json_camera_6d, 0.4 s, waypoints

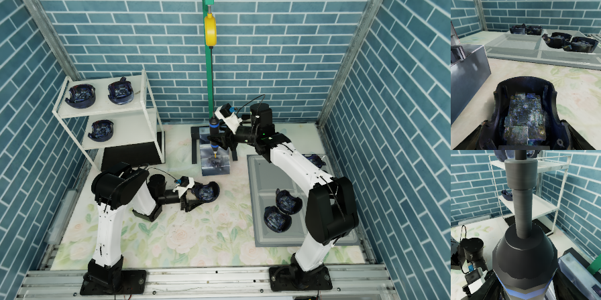R -39 -61 812, -90 -10 42, 36 -73 59, 56. L -98 176 959, 96 -6 29, 23 75 -62, 76. Camera 896, 1 -62 -78
{"right": {"position": [-0.039, -0.061, 0.812], "rotation": [-0.246, -0.681, -0.690, 0.359, -0.725, 0.588], "gripper": 0.056}, "left": {"position": [-0.098, 0.176, 0.959], "rotation": [0.183, -0.655, -0.733, 0.230, 0.753, -0.616], "gripper": 0.076}}

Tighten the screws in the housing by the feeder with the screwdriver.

{"right": {"position": [-0.039, -0.061, 0.812], "rotation": [-0.244, -0.680, -0.691, 0.359, -0.725, 0.587], "gripper": 0.020}, "left": {"position": [-0.094, 0.189, 0.961], "rotation": [0.180, -0.656, -0.733, 0.202, 0.754, -0.625], "gripper": 0.064}}
